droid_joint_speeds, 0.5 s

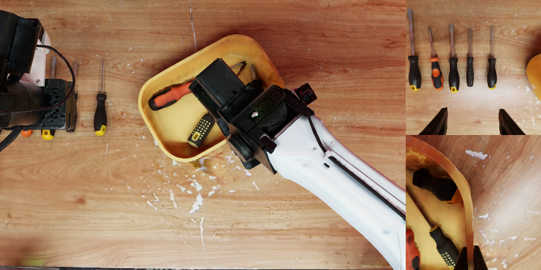R joints 45 108 79 -54 6 102, 286 -64 62, 17 0 -99, -84 -52 -15, 6. L joints -13 88 73 -62 -2 -13, 309 241 137, 21 0 -98, 0 -100 0, 59. Camera 159 4 757, 17 0 -99, 1 -100 0

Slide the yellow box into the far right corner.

[-0.35, -0.02, -0.02, 0.02, -0.03, -0.15, 1.00, 0.00, 0.00, 0.00, 0.00, 0.00, 0.00, 0.36]
